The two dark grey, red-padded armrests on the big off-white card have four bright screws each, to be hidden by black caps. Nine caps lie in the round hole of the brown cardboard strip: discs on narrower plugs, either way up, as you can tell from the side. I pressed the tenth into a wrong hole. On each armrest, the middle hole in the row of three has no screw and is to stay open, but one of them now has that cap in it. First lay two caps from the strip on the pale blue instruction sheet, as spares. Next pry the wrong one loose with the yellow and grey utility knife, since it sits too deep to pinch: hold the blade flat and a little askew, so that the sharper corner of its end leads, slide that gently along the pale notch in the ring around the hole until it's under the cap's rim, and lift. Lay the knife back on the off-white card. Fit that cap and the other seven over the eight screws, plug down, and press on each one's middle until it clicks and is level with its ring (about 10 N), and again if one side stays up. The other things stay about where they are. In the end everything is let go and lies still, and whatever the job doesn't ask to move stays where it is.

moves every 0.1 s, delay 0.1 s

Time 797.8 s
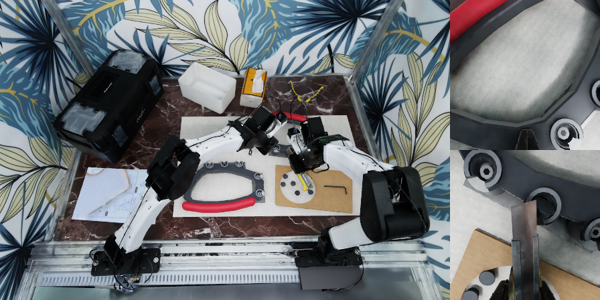C561 R561712352490597524593500536027 L541712378550578538561499421000

R501504497 L496507497498500502500
L496507497498500502500
L496507497498500502500
L496507497498500502500
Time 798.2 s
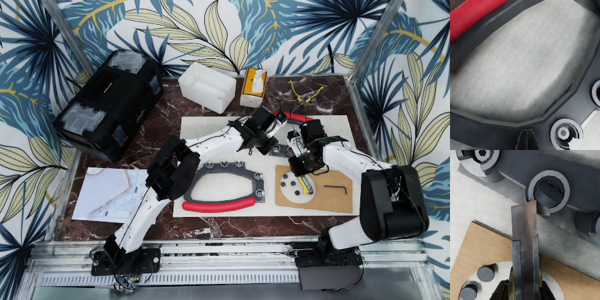C561 R562714350491597521593501536027 L541712378550578538561499421000

L496507497498500502500
L496507497498500502500
L496507497498500502500
L496507497498500502500
L496507497498501502500
R501499502 L496507497498501502500
R501499502 L496507497498500502500
R500499500 L496507497498500502500
R500498497 L496507497498500502500
R499498495 L496507497498500502500
R499495494 L496507497498500502500
R499486491 L496507497498500502500
R501478487 L496507497498500502500
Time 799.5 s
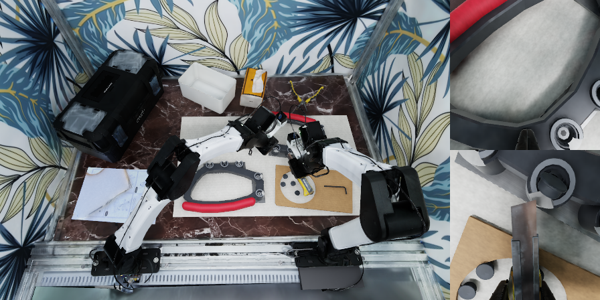C561 R562714349491597521593500536027 L541712378550578538561499421000

R510479492500502500490 L496507497498500502500
R518484498499504500490 L496507497498500502500
R535491513498507500490 L496507497498500502500
R549491529499509500490 L496507497498501502500
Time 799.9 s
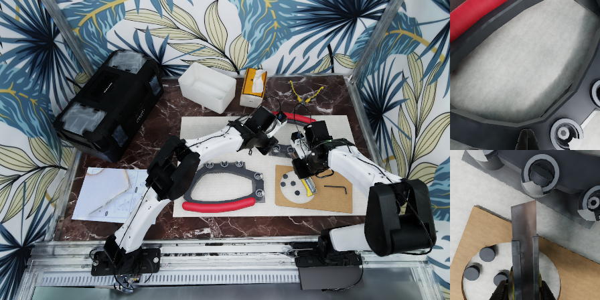C561 R565710347492597522594500533027 L541712378550578538561499421000

R558492541500510501490 L496507497498501502500
R560494545500509501490 L496507497498500502500
R560494545501508502490 L496507497498500502500
R560494545501507502490 L496507497498500502500
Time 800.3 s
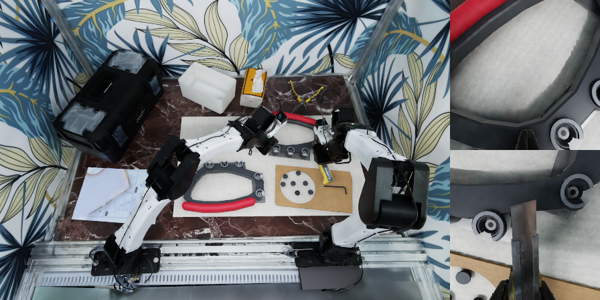C561 R585709359497597522598499518027 L541712378550578538561499421000

R556495541501507502490 L496507497498500502500
R552495537500507502490 L496507497498500502500
R537497527500505502490 L496507497498500502500
R525498518499504503490 L496507497498500502500
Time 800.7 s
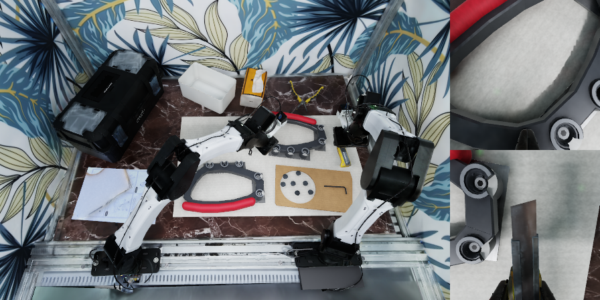C561 R604708374500597525600498506027 L541712378550578538561499421000

R514505510499502503490 L496507497498500502500
R511510507499500503490 L496507497498501502500
R507516504499500503490 L496507497498501502500
R506517505 L496507497498500502500
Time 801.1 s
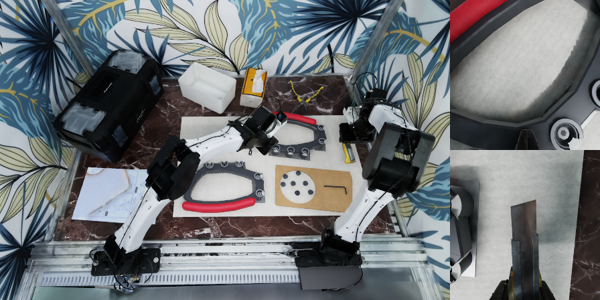C561 R609711377500597522600499503027 L541712378550578538561499421000

R504517507 L496507497498500502500
R503519506 L496507497498500502500
R501520503 L496507497498500502500
R501520501 L496507497498500502500
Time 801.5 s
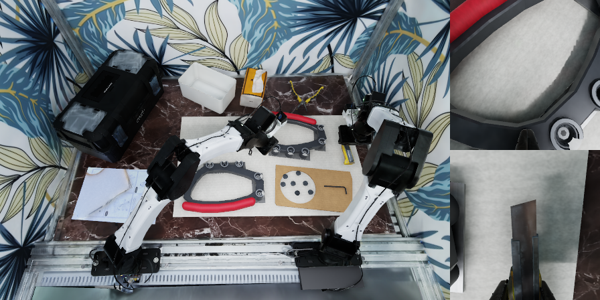C561 R610716378500597523600499503027 L541712378550578538561499421000

R501513501 L496507497498500502500
R501507502 L496507497498500502500
R501504502 L496507497498500502500
R501504501 L496507497498500502500
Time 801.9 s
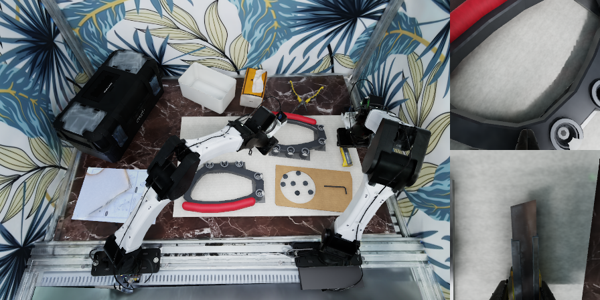C561 R610719378500597523600499503027 L541712378550578538561499421000

R500504500 L496507497498500502500
R500504499 L496507497498501502500
R500504499 L496507497498501502500
R500502499 L496507497498500502500
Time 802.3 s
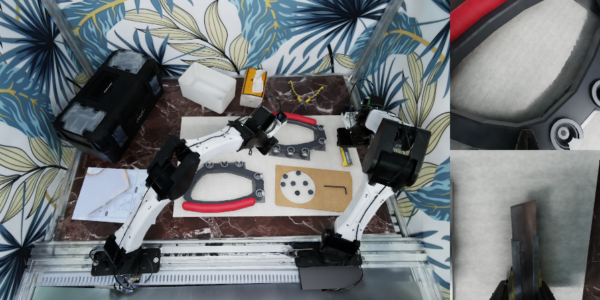C561 R610719379499597523600500503027 L541712378550578538561499421000

L496507497498500502500
L496507497498500502500
L496507497498500502500
L496507497498500502500
L496507497498500502500
R500500500500500500518 L498501498498500502500
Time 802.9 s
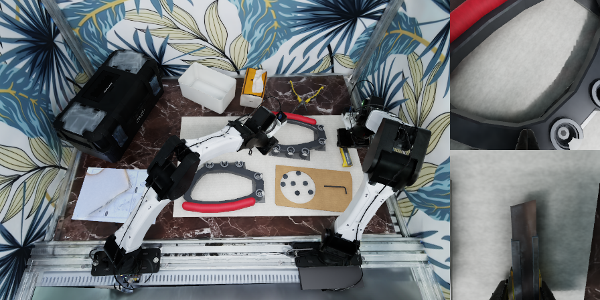C561 R610720378498597523600501503027 L541712378550578538561499421000

R500500500500500500518 L500496500498500502500
R500500500500500500514 L500490500
L501485501
R501493500 L502474501
